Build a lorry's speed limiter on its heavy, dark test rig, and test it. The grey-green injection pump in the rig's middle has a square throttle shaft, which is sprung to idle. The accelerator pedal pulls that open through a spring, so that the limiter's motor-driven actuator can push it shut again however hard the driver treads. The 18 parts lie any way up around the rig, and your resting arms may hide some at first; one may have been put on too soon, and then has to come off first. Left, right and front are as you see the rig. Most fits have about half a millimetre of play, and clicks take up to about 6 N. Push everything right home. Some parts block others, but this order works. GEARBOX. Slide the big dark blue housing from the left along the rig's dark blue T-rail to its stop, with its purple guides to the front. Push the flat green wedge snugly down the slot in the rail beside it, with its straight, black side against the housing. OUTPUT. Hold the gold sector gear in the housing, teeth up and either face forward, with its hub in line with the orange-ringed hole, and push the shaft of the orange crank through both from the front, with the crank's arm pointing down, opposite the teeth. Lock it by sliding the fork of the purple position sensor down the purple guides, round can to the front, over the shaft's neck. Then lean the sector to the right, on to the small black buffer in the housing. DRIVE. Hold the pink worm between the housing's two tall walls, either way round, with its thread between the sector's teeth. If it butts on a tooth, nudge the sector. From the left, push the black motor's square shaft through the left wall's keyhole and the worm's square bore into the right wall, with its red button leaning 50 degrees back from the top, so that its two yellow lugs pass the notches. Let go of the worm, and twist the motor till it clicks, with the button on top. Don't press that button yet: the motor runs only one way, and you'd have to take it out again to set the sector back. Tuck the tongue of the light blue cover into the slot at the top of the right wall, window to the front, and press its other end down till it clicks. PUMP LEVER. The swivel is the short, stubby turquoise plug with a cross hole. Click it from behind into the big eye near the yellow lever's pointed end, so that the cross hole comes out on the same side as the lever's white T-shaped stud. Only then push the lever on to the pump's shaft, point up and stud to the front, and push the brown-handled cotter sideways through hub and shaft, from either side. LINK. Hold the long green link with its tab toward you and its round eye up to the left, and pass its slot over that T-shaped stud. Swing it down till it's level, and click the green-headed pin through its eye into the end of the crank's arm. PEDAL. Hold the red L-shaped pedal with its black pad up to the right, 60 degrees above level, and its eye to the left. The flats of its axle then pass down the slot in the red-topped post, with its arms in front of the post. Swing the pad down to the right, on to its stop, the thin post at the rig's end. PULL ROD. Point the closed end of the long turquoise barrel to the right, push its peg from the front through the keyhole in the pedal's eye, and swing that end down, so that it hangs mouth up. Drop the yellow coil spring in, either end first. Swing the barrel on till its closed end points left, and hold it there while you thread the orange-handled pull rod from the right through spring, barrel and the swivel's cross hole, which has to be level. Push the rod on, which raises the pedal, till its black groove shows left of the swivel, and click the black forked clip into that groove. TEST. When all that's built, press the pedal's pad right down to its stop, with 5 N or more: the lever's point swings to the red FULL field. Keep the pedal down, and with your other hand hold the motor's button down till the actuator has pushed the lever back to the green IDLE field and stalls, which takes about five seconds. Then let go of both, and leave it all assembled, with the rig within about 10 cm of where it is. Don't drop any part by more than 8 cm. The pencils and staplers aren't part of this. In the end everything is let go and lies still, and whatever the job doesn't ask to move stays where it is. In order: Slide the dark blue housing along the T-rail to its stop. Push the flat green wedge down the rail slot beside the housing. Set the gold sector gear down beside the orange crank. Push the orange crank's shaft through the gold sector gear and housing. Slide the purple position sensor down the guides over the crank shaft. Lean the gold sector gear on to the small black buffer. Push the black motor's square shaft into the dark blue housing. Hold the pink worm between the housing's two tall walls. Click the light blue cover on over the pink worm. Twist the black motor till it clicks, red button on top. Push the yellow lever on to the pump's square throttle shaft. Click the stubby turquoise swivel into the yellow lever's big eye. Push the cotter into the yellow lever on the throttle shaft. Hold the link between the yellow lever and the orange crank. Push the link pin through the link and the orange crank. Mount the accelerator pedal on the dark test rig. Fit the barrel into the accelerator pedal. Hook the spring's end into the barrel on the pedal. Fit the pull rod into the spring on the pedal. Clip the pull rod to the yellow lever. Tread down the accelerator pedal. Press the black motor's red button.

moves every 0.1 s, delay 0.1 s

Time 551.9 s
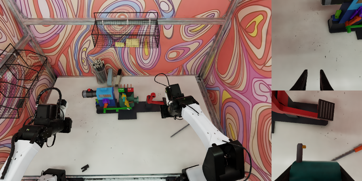C550 R546683363498591541599497513067 L415675344503579561600501494022

R472486525509507505490
R484489525507505503490
R496493524506504501490
R500494524505503500490
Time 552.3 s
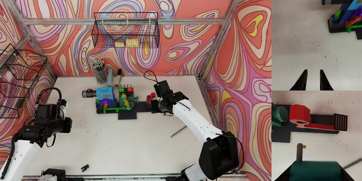C550 R533680368494589546600502509067 L415675344503579561600501494022

R502495521505502500490
R503495520505502500490
R503495516505502500490
R503495514505502500490
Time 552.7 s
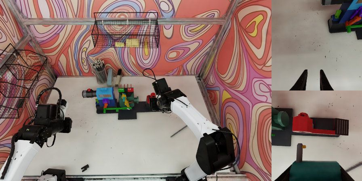C550 R531679372494588546600502508067 L415675344503579561600501494022

R504495513505502500490
R504495512505502500490
R504495512505502500490
R504495512505502500490
R504496511504501500490
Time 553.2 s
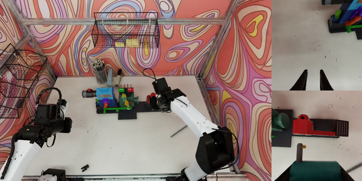C550 R531679373494588547600502508067 L415675344503579561600501494022

R503497508503501500490
R501498504
hold
hold
